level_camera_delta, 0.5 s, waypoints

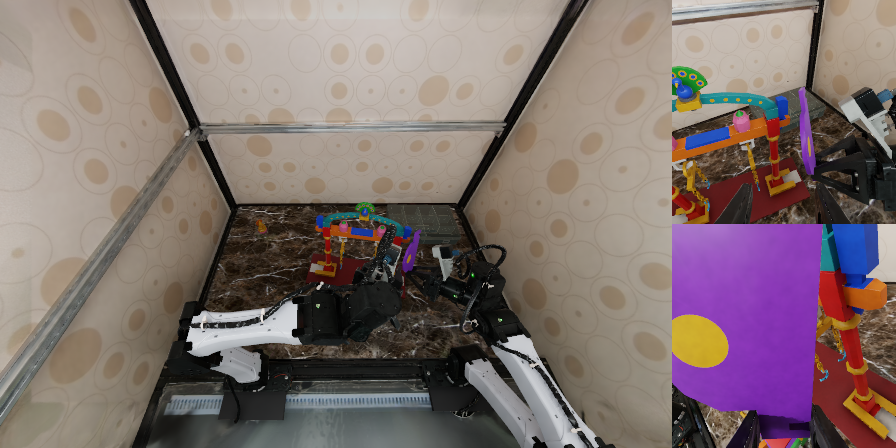R 226 634 352, -76 26 60, 64 43 63, 30. L 126 505 294, 49 27 83, 86 1 -52, 38. Camera 897, 0 76 65, 100 0 0

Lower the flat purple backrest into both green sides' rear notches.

R448437516536484516488 L494495503501496499501
